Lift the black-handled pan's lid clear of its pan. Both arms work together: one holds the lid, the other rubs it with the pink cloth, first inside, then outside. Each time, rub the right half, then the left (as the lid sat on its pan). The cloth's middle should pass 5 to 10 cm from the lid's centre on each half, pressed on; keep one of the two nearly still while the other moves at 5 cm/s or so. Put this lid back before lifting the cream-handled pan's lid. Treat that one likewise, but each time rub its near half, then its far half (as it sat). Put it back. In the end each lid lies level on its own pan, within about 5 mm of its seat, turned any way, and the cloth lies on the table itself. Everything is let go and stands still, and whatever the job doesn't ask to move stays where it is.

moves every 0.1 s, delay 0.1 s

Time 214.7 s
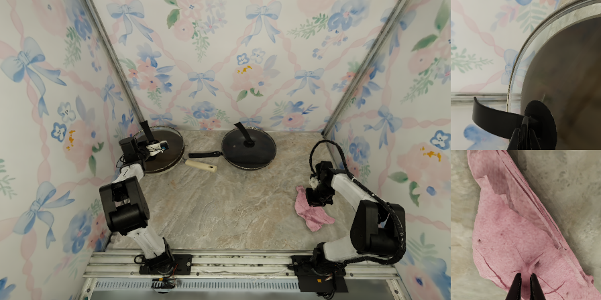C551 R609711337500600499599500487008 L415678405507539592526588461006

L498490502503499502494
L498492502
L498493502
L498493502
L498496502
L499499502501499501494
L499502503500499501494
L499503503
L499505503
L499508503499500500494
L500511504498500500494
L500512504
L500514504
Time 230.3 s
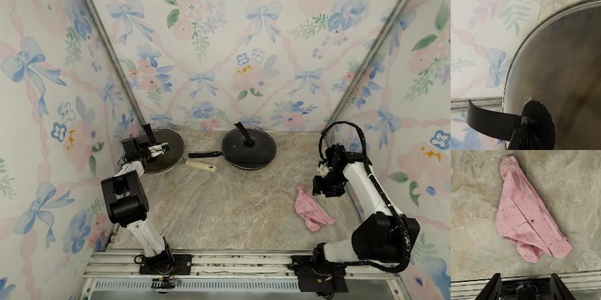C551 R609686337500600500599500487049 L415687408510546588524585453006

L498464505508500503495
L498454503511499504495
L499445500513499504495
L499446501513499504495
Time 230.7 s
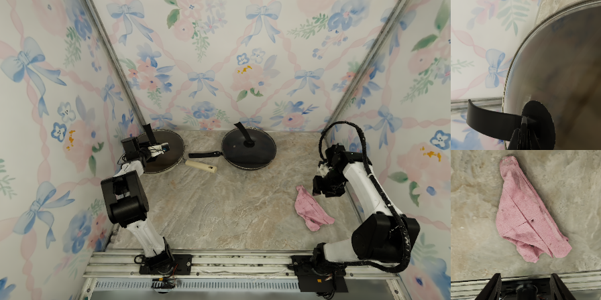C551 R609686337500600500599500487049 L415687407510548587523584451006

L498447503514499504495
L498448506515499504495
L498447508516499503495
L498447508516499503495
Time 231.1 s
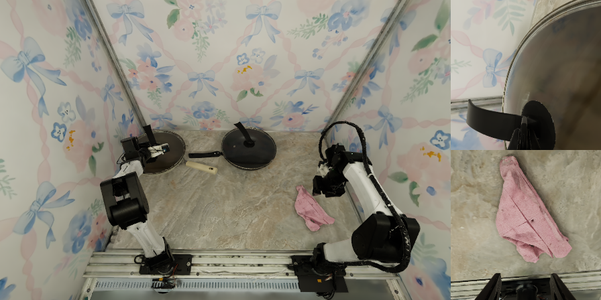C551 R609686337500600500599500487049 L415687406510550586523583449006

L497447508516499503495
L497448509516499503495
L497450511516500504495
L497455512516500503495
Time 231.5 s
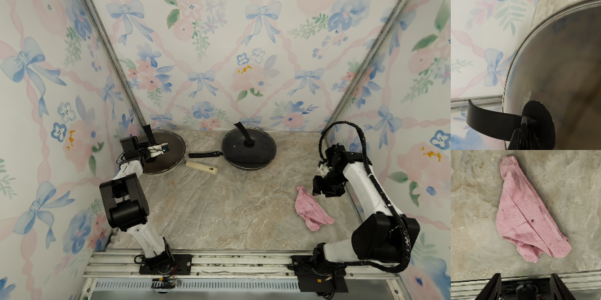C551 R609686337500600500599500487049 L416684405510550586523583449006

L496462513515500503495
L496469513513500503495
L497472513512501504495
L497475512511501504495
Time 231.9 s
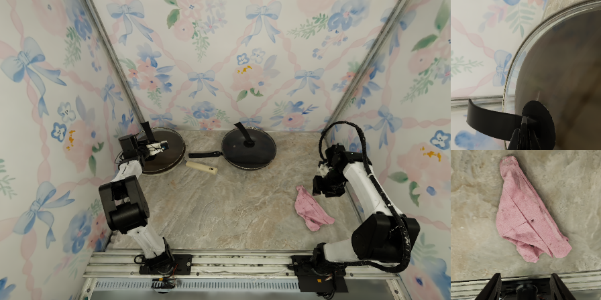C551 R609686337500600500599500487049 L416680405509546588524585454006

L496477510510500504495
L496481509508500504495
L497488506506500503495
L498494504503500502495
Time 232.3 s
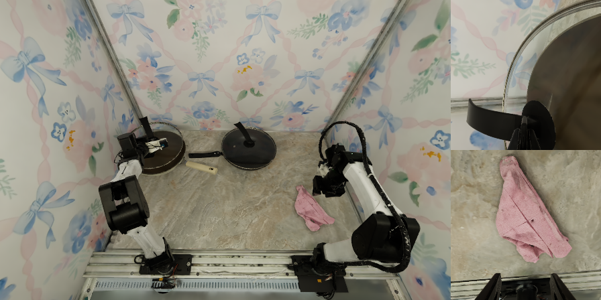C551 R609686337500600500599500487049 L415675407509540591522589459006

L499499502
hold
L499501500
L500503498
L501503496500500499495
L502505494499500498495
L503506492499500497495
L505507490499500496495
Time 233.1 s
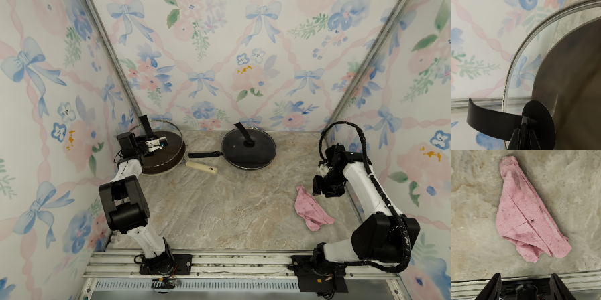C551 R609686337500600500599500487049 L415674408509538592521590461006

L506508488498501495495
L507510486498501495495
L507510486498501495495
L504509487498500496495
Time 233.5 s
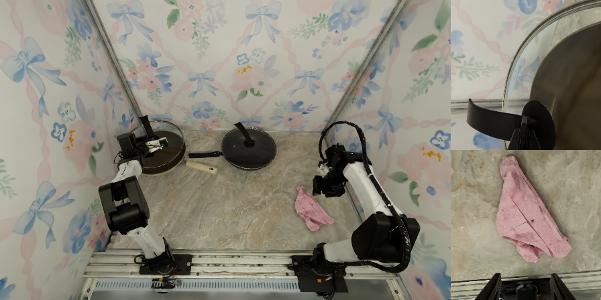C551 R609686337500600500599500487049 L417674407511538592523589460006

L502508489498499497495
L501507491
L501507491
L500508491
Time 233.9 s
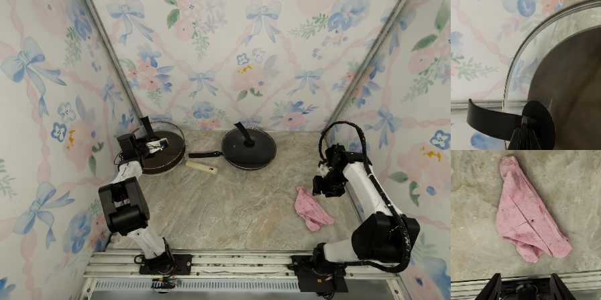C551 R609686337500600500599500487049 L417674406512538592524588460006

L500509491
L500508493
L499505496
L499501498
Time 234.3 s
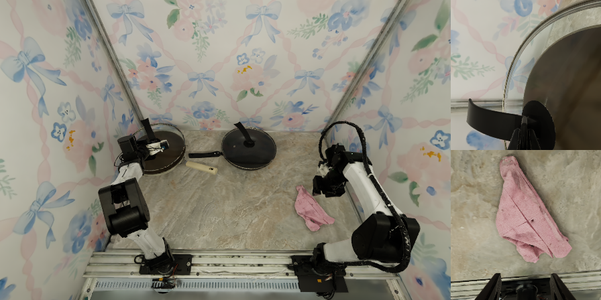C551 R609686337500600500599500487049 L418676404512539591526587459006

L499499499
hold
hold
hold
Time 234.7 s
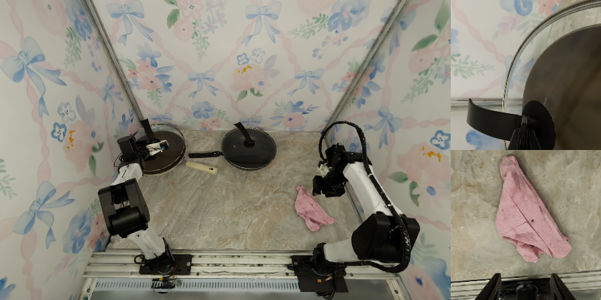C551 R609686337500600500599500487049 L417676404512539591526587459006

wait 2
L499504501
L499507501499500500495
L499509502
L499511503498500500495
L498513503
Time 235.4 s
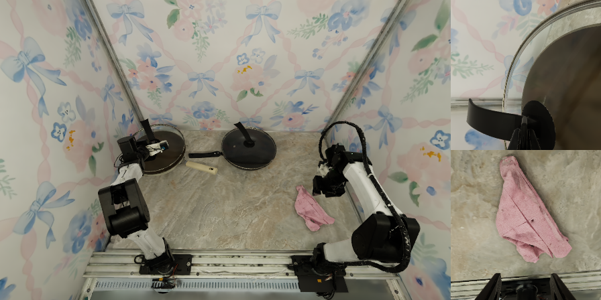C551 R609686337500600500599500487049 L418676403512539591526587459006

L498515504497500500495
L498518504496500500495
L497521504495500499495
L497524505495501499495
L497527505494501499495
L498526505494501499495
L498525505495501499495
L499523505495501499495
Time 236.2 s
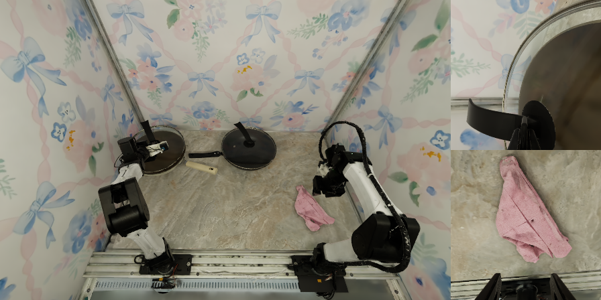C551 R609686337500600500599500487049 L417678404512541591527586458006

L499524505495501499495
L499525505494501499495
L499526505494501499495
L499526505494501499495
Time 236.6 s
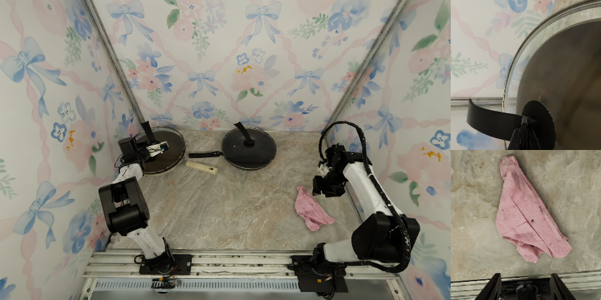C551 R609686337500600500599500487049 L417680404512542590527586457006

L499526505494501499495
L499525505494501500495
L500525504494502500495
L500525504494502500495
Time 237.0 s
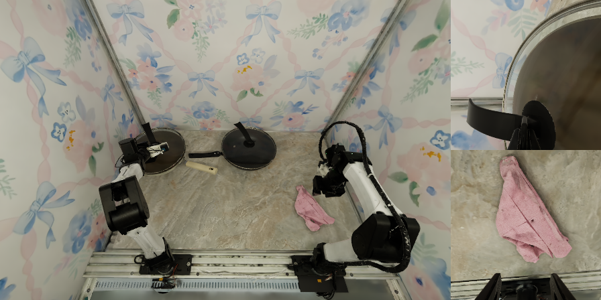C551 R609686337500600500599500487049 L417682404512543590528585455006

L500525504494501499495
L500526504494501499495
L500527503494501499495
L500527503494501499495
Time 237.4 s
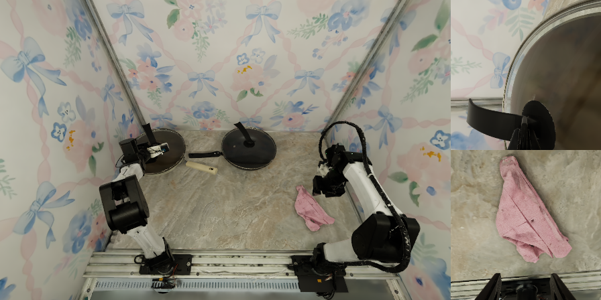C551 R609686337500600500599500487049 L417683404512544589528585454006

L500525503494501499495
L500524503494501499495
L500523503495501499495
L500523503495501499495
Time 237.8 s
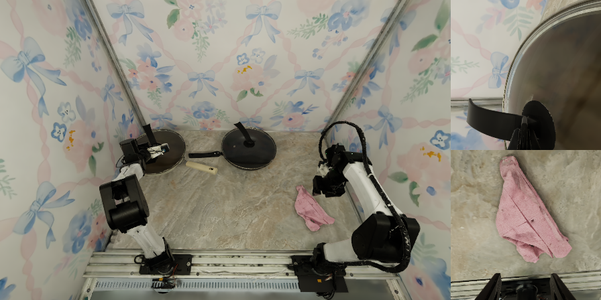C551 R609686337500600500599500487049 L417684404513544589528584454006

L500523503495501499495
L501520502495501499495
L500500500500500500495
L500500500
